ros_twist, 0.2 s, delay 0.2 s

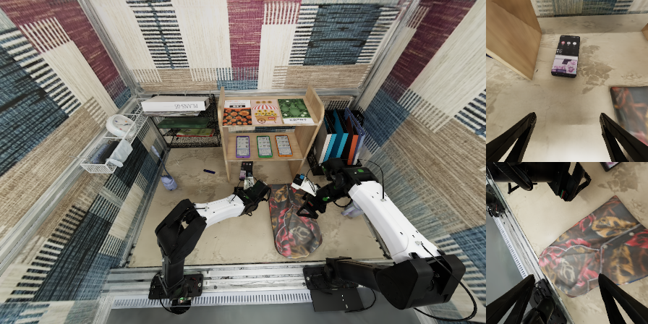R 231 -210 189, 5 50 -87, 79 -55 -27, 89. L 374 0 77, 73 0 -69, -3 -100 -3, 89. Camera -24 37 799, 63 -2 -78, -5 -100 -1

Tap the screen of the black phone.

finished: true
